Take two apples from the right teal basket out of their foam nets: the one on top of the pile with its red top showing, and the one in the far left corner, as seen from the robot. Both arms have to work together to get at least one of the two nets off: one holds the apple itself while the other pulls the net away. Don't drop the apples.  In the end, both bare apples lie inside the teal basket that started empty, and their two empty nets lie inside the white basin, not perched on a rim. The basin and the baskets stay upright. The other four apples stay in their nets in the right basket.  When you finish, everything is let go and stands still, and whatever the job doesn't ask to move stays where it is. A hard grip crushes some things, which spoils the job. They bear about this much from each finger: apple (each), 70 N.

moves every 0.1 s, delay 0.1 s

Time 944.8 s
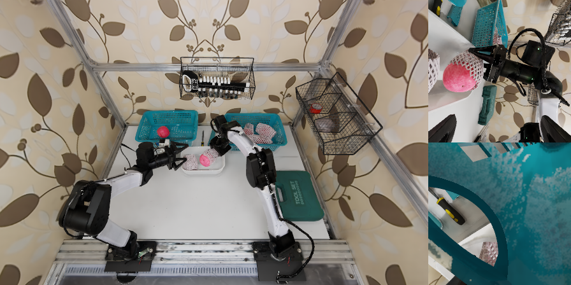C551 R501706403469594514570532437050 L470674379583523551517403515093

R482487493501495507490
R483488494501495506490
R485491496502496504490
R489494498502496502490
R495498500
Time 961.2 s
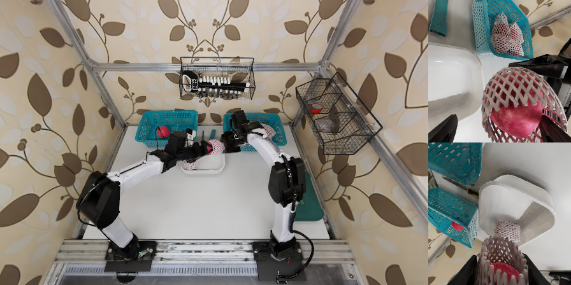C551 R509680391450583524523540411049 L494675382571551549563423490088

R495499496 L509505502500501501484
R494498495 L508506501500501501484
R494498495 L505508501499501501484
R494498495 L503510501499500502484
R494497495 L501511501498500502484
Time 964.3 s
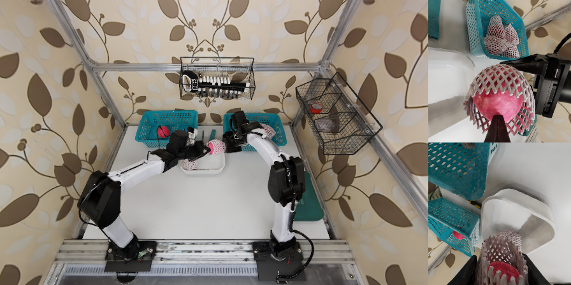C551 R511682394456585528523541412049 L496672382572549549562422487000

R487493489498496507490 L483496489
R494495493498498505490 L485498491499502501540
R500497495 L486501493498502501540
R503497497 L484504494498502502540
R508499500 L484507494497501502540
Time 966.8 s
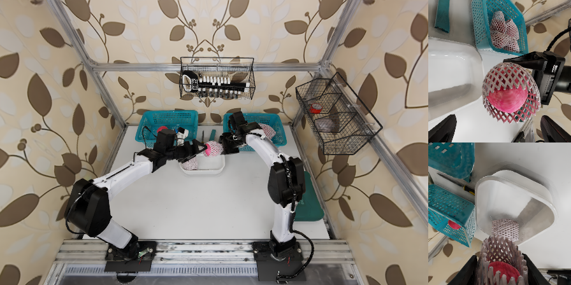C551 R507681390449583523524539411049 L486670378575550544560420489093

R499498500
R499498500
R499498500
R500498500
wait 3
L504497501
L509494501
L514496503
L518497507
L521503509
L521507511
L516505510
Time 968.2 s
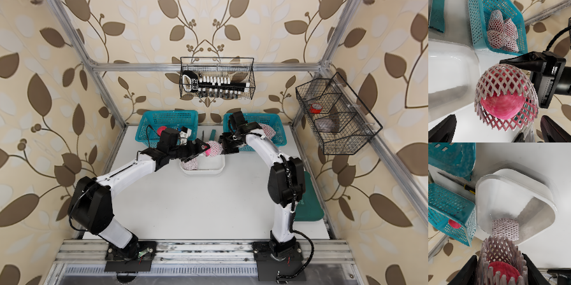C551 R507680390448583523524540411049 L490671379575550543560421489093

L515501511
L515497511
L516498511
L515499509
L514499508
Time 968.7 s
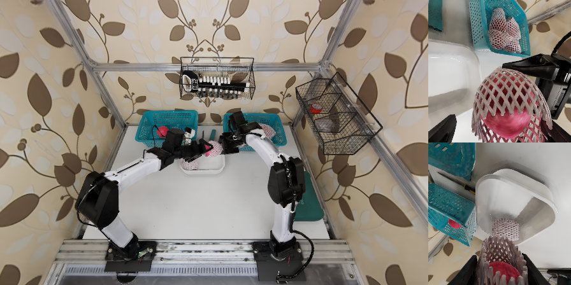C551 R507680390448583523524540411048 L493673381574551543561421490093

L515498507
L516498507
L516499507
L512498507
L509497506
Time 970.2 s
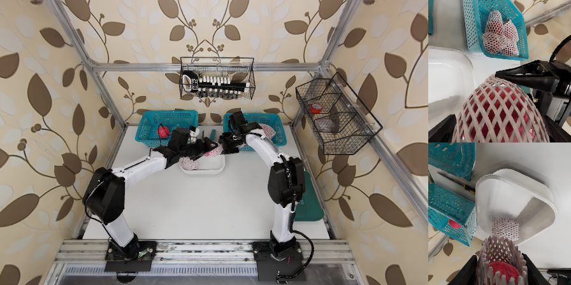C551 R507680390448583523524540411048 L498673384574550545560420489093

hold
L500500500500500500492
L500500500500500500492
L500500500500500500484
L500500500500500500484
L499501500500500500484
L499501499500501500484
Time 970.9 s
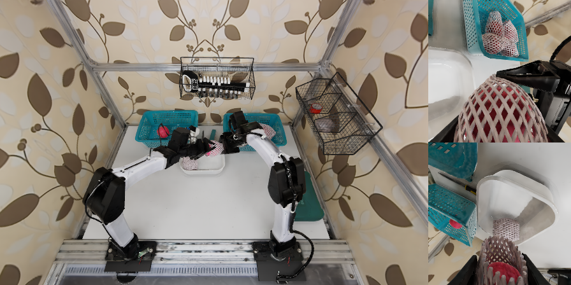C551 R507680390448582523524540411048 L498673384574550545560420489074

L499501499500501500484
L499501499500501500484
L499501499500501500492
L499501499500501500492
L500501499500501500492
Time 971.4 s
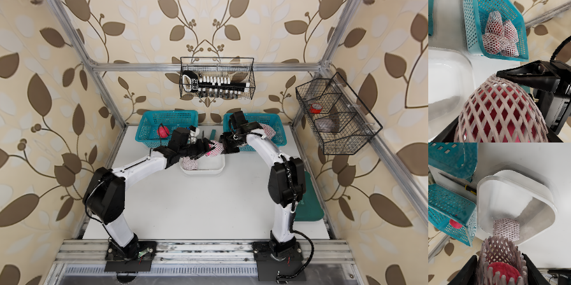C551 R507680390448582523524540411048 L498673384574550545560420489072

hold
L501501498
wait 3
R504504503
R509507505
R513510508
R517513509
R521515512
R525518515
R529521517501501496490 L498501499
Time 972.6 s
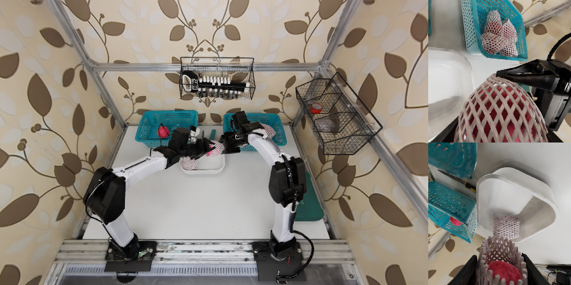C551 R508680390444580522524540412048 L499673384575549545559420488072

R534525519500502495490 L498502499
R539529520500503494490 L497503499
R543532522499505493490 L497504498
R540533521498504493490 L489496493498499501490
R537532520498503493490 L480487489499498501490
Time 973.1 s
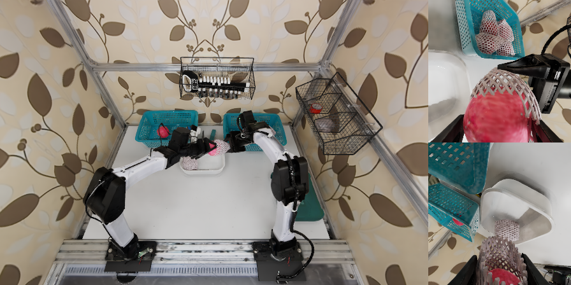C551 R515681394443579522525543413048 L500672384576547544558420485072

R523527515500499491490 L468484486498497502490
R510521512502495489490 L460479485499497502490
R496518508503491487490 L461480501503497504490
R489520504502488486490 L462486515505497507490
R490524499499488484490 L465494524506497510490
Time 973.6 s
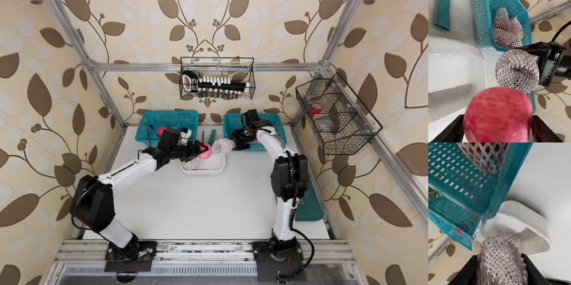C551 R521684399448581527528546416048 L489672379573553543562422491072

R493526498498489484490 L467495530506497511490
R495526498499489483490 L469495535508497512490
R495526497499489483490 L468497538508497513490
R499525497498492486490 L476495529507497510490
R498525498497492486490 L475495529507497511490
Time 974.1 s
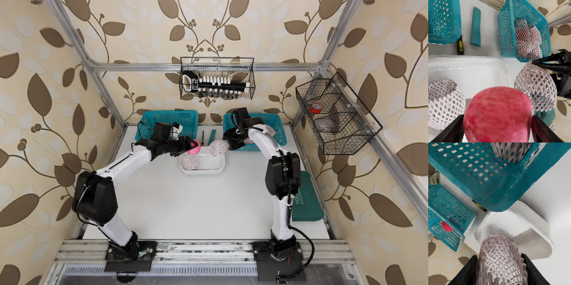C551 R514684400454585526546547425048 L475675387564562546573432491072

R498525499498491485490 L473495531508497512490
R495525500499490484490 L467496538509496514490
R493526497499488483490 L464499543509495515490
R494526497499488482490 L464501543509494516490
R495525498499489482490 L467501542508495516490
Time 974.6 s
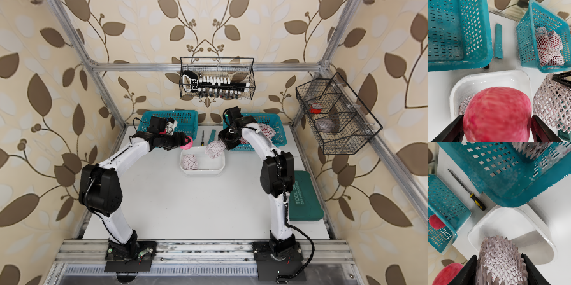C551 R510685400461588526559546433048 L464678397553569549582444490072

R496526498499489482490 L468501542508495516490
R496526498499488481490 L469501545509495517490
R497526498499489482490 L471501544509495516490
R496527498500488481490 L473503545509494517490
R496527497500488480490 L475503547509494517490
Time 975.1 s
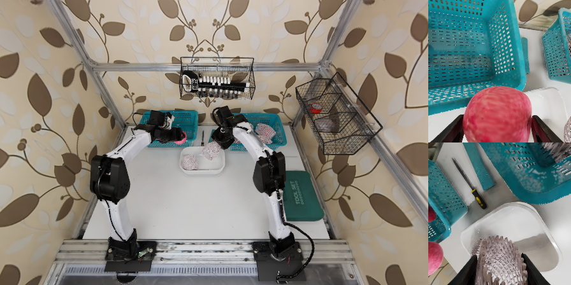C551 R503685401469591527575541447048 L453685412537576554592463490072

R498526498500489481490 L478500543508494515490
R496526498500488480490 L478505545508493516490
R497526499500488479490 L479507542507493516490
R499526499500489481490 L483502536507493513490
R501525497499490482490 L485498533507494512490
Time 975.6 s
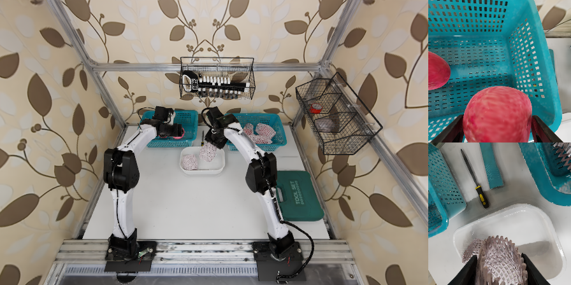C551 R498686401477593530585534461048 L448690425523578558597478490072

R504524496499491482490 L487493530507494510490
R503521499500492484490 L488491530508494509490
R503521499499493485490 L489492526507495508490
R504522498498495486490 L491493520506495507490
R506524499497497488490 L492490518506495506490
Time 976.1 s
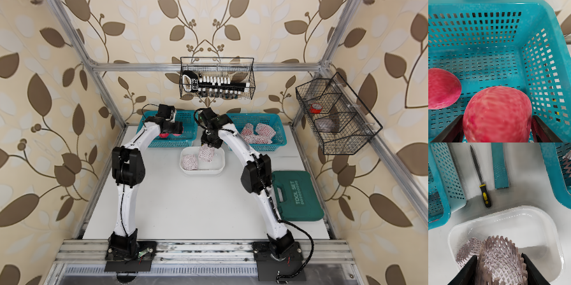C551 R495685401484593534593526473048 L445694434514579560599490491072

R509526497496499489490 L492488517506495505490
R509525497495500490490 L492485518507495505490
R508525498495500491490 L493485519507495504490
R508525498495500492490 L493486519507495505490
R507523497496500493490 L493487517507495504490
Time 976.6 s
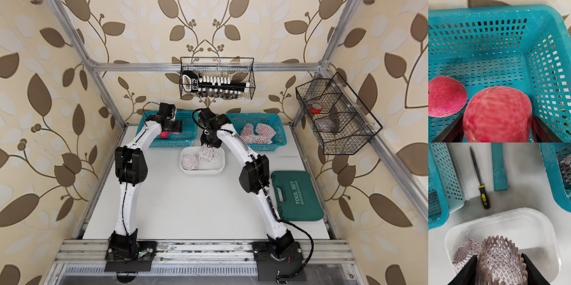C551 R495687401487593534594522475048 L444693438509578562600495492072

R505514497497500495490 L493489513506495503490
R503506498499500497490 L494489510505496502490
L494488510505496502490
L495488510505496502490
R499498501 L496488510505496502490
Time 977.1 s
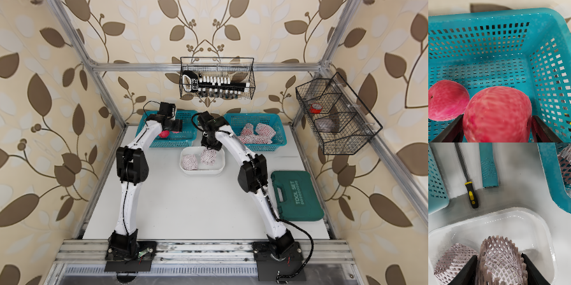C551 R497692400493595531595515474048 L443693439508577563600497492072

R499498501 L496490508505496501490
R499498501 L497493505503497500490
R499498501 L498496503502498500490
R499498501 L500496503
R499498501 L501496503
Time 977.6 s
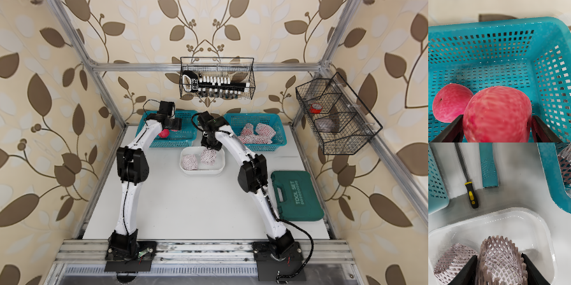C551 R497692400493595531595515474048 L442691441504576565600499494072

L501496503
L501497502
hold
hold
hold
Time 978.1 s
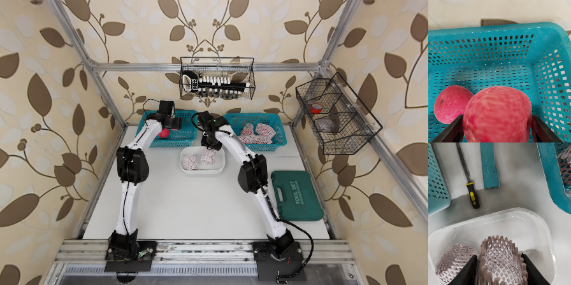C551 R497691401493595531595516474048 L442690441504575566600499495072

hold
R499504500 L501511503
R499507500 L501520506
R500517500 L502533511
R500524500 L502544513
R499522501 L502546513
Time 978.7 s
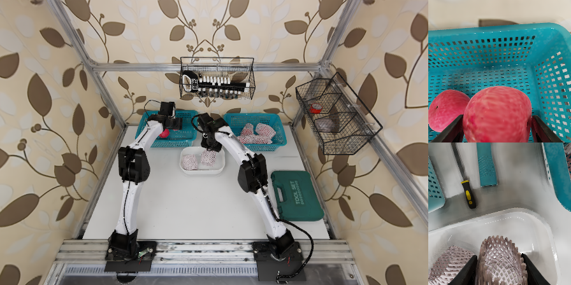C551 R497694400494595530595514474048 L442693443504574567600499495072

R496510505505500504490 L502540513
R495499508507500505490 L502526512
R495494508507500505490 L503513512503500499490
R495495508507500505490 L502506510504500499490
R496499507505500504490 L502506509504500499490
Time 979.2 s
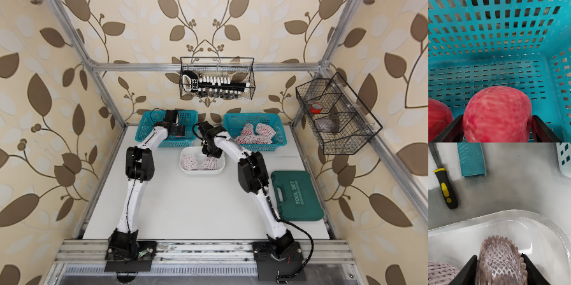C551 R498707399496596527596511474048 L443711447504576564600499495072

R496499507505500504526 L501505506502500499523
R496499507504500503526 L500506503501500500523
R498498505503500503516 L500506500499500500516
R499496503502500502500 L499509497
R500496502 L499511495496500501500
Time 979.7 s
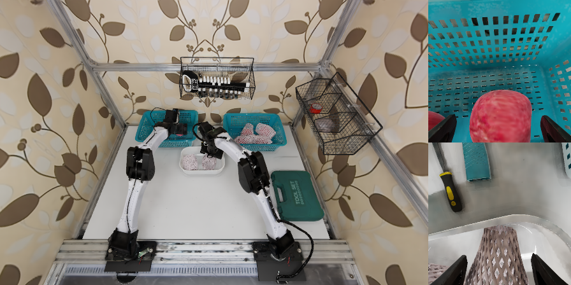C551 R497708400494595530596514474072 L444710450505572569600498495093

R500496501 L498513494496500501500
R501482498502500502500 L498498491497500501500
R501468496 L498482487499500500500
R502447492505497501500 L497469480
R502429488507494500500 L497452476
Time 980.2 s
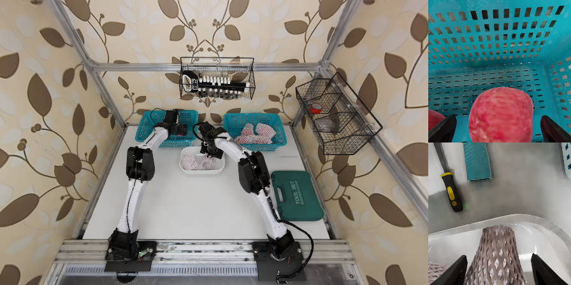C551 R497707400493595530596515474072 L443712449504574567600498495093

R503425484511487498500 L498432479502500499500
R503430482513483495500 L499426481
R506446481513480492500 L498433482501500500500
R507461482512479490500 L498441481498500501500
R506477488509482490500 L498455483
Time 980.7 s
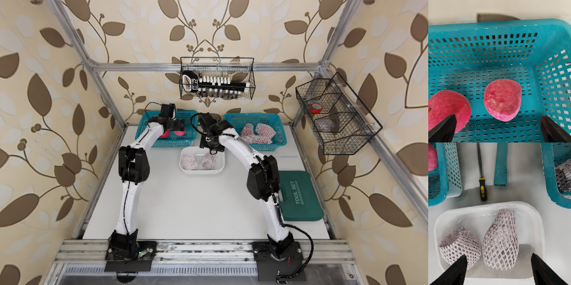C551 R497684395488591540598517490072 L442696444504573568600498496093

R503484495508486492500 L498466484497500501500
R501486499507490494500 L498479484496500501500
R501488499507492495500 L498482485497500501500
R501486498507493496500 L499478488
R501484498506494498500 L500478489
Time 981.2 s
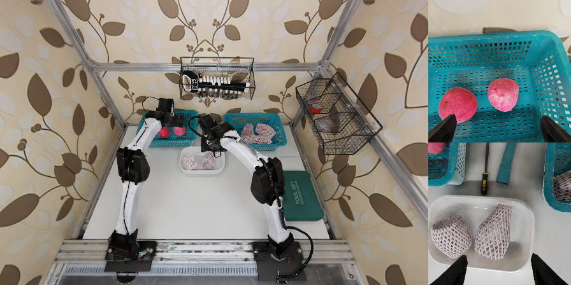C551 R499682391490590543599506510072 L442687442504575567600499496093

R500483500506496499500 L500477491
R500485501505497500500 L500478492
R500488501504499500500 L500479492
R500489501504499500500 L500480493
R500489501504500501500 L501481493
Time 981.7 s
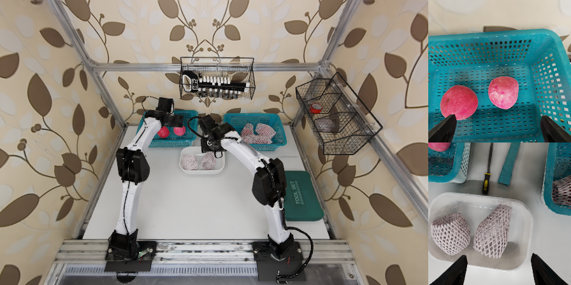C551 R499681391490589544599504515072 L442686441504575566600499496093

R500489501503500501500 L501480493
R500492501 L501480494
R500496501 L501481495
R500498501 L502487498
L501496499
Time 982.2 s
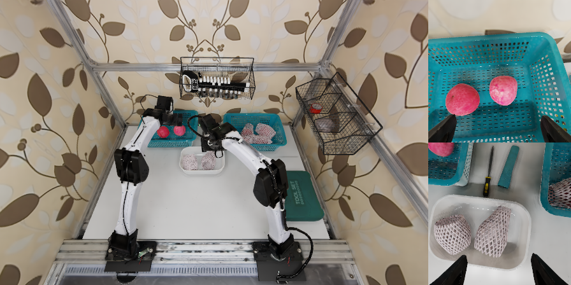C551 R499678391489588547599504515072 L442681439504574567600499496093

L500506500
L500509500
L500509500
L500509500
L500509500
L500508500
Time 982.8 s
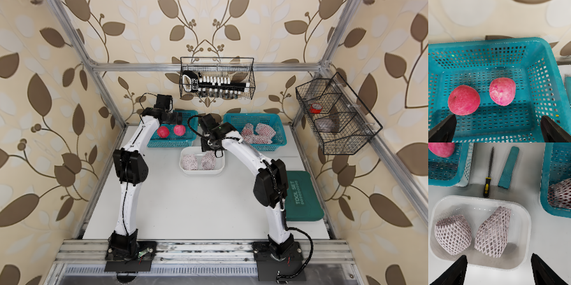C551 R499678391489588547599505515072 L442679439504573568600499496093

L500508500
L500508500
L500508500
L500506501
L500503502
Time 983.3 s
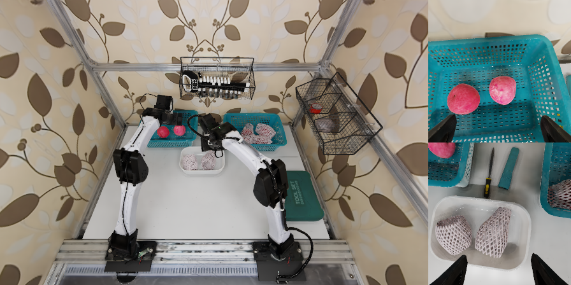C551 R499678391489587547599505515072 L442680439504574567600499496093

L500502502
L500502502
L500502502
hold
hold
L500497501
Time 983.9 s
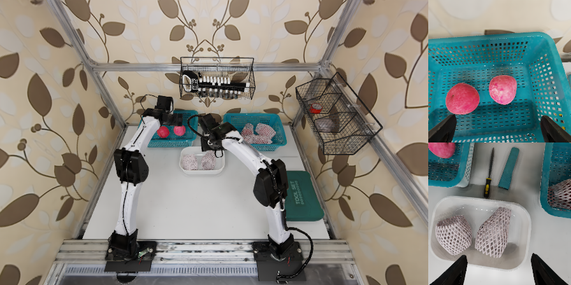C551 R499677391489587547599505515072 L442681439504575566600499496093

L500496500
L500498500
L500498500
L500498500
L500498500
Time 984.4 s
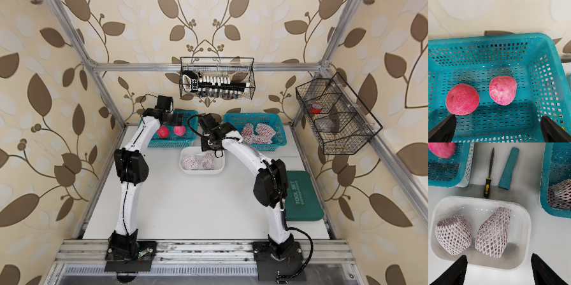C551 R499677391489587547599505515072 L442681439504575566600499496093

L500498500
L500498500
L500498500
L500498500
L500498500
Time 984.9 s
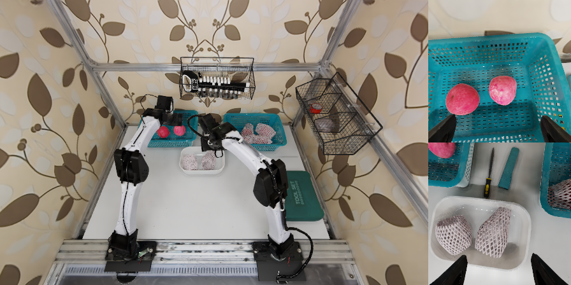C551 R499677391489587547599505515072 L442681439504575566600499496093

L500498500
hold
L500498500
hold
hold
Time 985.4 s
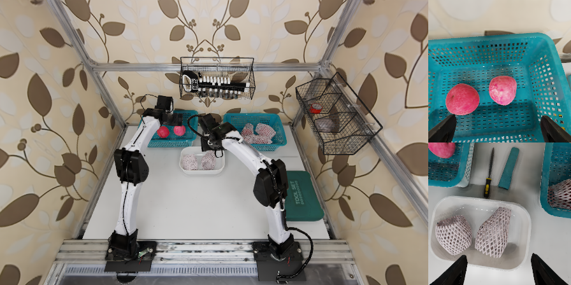C551 R499677391489587547599505515072 L442681439504575566600499496093

hold
L500498500
done
